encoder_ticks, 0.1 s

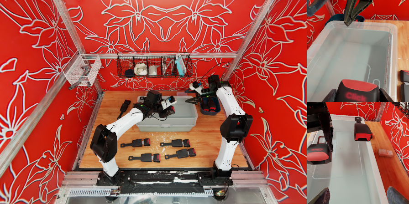R joints 0 117 117 -72 -64 -78, 434 -159 279, 15 89 -42, 99 -10 14, 72. L joints -36 100 82 -17 29 29, 356 -49 240, 30 -81 -50, -95 -26 -15, 55. Camera -129 66 887, 65 0 -76, 0 -100 0
2047,3380,3382,1229,1321,1158,72,1642,3181,2982,1850,2375,2375,55

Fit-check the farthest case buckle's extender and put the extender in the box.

2058,3368,3374,1208,1325,1145,76,1643,3178,2971,1857,2375,2376,74
